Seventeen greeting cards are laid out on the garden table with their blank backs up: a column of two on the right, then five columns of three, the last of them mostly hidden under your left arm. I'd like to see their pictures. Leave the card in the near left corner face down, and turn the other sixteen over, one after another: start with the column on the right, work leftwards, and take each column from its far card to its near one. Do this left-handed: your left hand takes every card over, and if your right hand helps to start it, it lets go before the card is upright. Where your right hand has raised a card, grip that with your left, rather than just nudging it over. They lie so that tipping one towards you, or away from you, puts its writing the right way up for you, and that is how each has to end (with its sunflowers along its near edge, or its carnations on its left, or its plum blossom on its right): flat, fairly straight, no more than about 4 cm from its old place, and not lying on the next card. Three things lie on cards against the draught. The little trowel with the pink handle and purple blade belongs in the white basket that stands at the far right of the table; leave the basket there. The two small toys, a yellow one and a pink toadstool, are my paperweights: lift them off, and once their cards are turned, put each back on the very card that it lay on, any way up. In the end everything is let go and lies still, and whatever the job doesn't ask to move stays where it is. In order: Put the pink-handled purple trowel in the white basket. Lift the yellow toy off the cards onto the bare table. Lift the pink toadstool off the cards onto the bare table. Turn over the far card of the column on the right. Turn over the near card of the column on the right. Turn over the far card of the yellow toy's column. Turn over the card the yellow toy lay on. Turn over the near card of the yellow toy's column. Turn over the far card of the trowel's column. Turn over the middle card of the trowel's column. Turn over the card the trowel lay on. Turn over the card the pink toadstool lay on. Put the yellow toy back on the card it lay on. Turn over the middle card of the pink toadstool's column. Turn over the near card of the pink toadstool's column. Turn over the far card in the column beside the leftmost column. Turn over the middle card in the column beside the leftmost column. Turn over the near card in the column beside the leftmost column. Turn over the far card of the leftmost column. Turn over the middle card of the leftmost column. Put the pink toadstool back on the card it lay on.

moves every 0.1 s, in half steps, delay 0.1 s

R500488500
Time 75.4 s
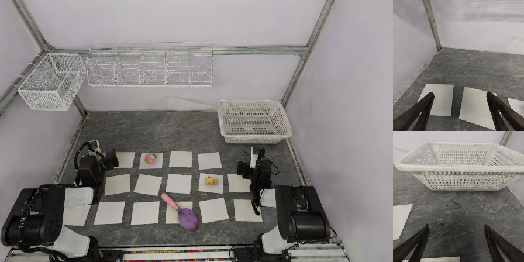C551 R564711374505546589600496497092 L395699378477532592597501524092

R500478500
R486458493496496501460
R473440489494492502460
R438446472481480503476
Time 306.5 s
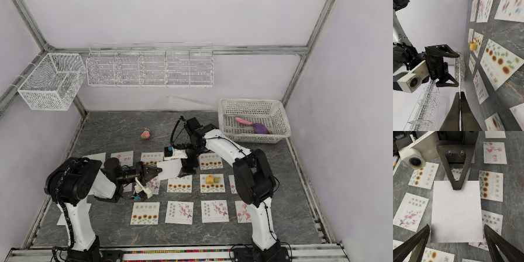C551 R481702361442580485478502597091 L464701356597505523496600496002

R498500504 L500494500
R498500504 L500494500
R506490505 L500494500
R513484505 L500494500
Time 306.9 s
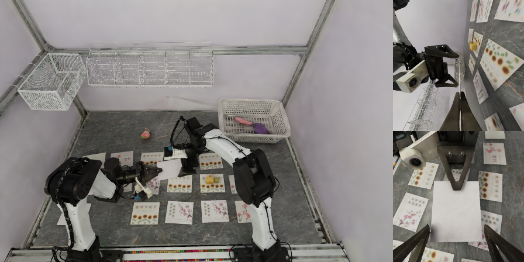C551 R481701361442580485477501597091 L464701356597505523496600496002

R547470512 L500496500
R578460515
R621450517499506498500 L494498495493496500499
R648438511500510500500 L487498492483492500499
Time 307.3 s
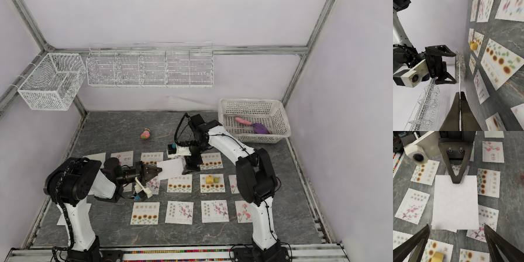C551 R491698364443581485478502598091 L464700356597504524496600497002

R660440490499524496500 L473500482461480500499
R666452470499536491500 L460508474440472500499
R667478457494550485500 L448512470421462501499
R669496460493562478500 L440518473411458500499
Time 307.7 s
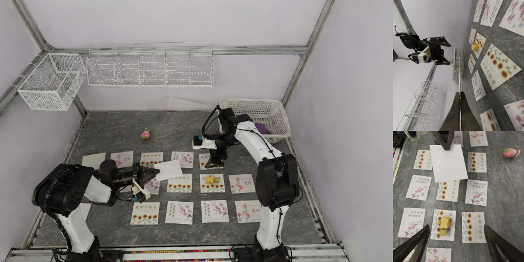C551 R514690365443582495493501600091 L461697353595508530497598483002

R673506467491570477500 L438528469401454500499
R677510472490576475500 L438542465394454497499
R677510476491578477500 L436546459387452494499
R677510476491580477500 L437548453385452494499
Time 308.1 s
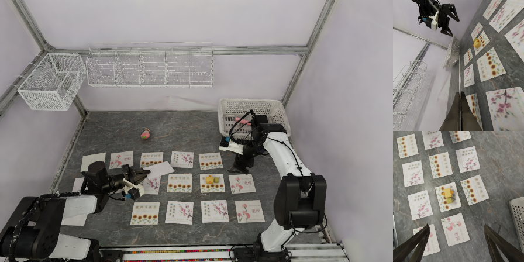C551 R545690359454588513534503594091 L451693349586522546507584446002

R669512475490578478500 L438542448385452491499
R663512474490574478500 L439530449386450488499
R627510477490558482500 L439522449387450487499
R595508479493546486500 L440522447389450486499
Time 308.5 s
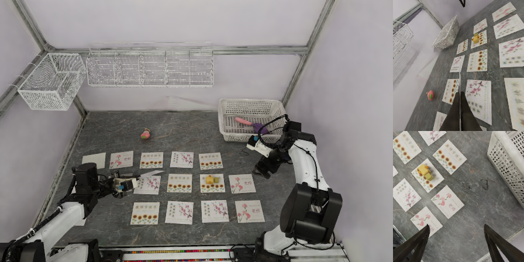C551 R569690356469592523564503577091 L443693345576539551524556421002

R550506485494528492500 L441522441389450483499
R522504490497516495500 L445520436391452482499
R509502492499508496500 L447516432396452481499
R505502494501506497500 L450514433399454479499
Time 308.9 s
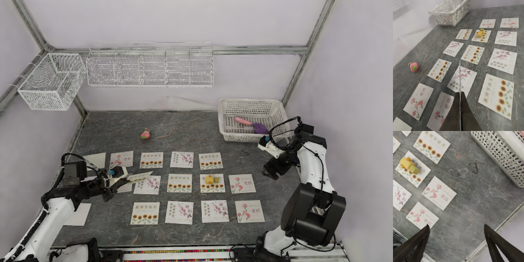C551 R577691354475594524574502568091 L432692340566558547548515414002

R504502492501506497500 L451520432399454479499
R504502492501506497500 L452522433401454478499
R503500493 L454520432404456476499
R503500498 L455520434405456475499
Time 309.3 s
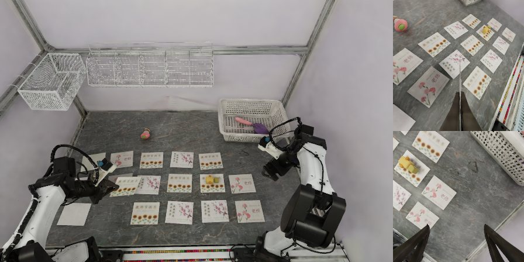C551 R577691353476594524575502567091 L423694334561571534568475431002

L458518434407458474499
L461516435410460474499
L462518437414464474499
L464522440417466474499
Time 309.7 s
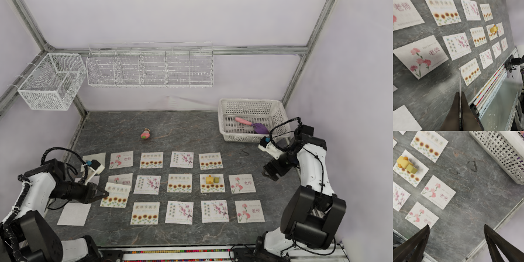C551 R578691353477594525575501566091 L414697327563576518576445465002

L474528448431472477499
L484532455445480479499
L496534469465488485499
L503538476477494487499
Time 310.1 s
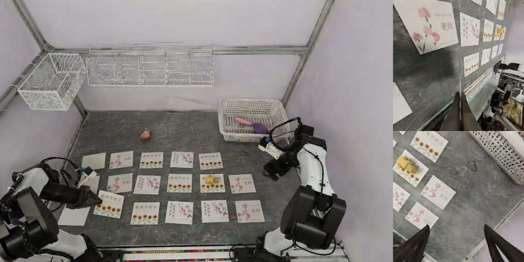C551 R578691353477594525575501566091 L408703322567574505574433494002

L508532480483496490499
L509524484489496491499
L507514488490496492499
L508508487492496491499
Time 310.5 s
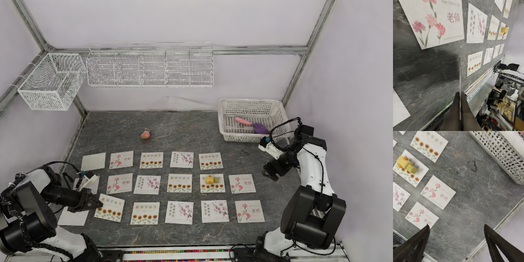C551 R578691353477594525575501566091 L408707320568573502574432498002

L508508487492498491540
L508506487492498491540
L508506487492498491540
L510504486490498490540
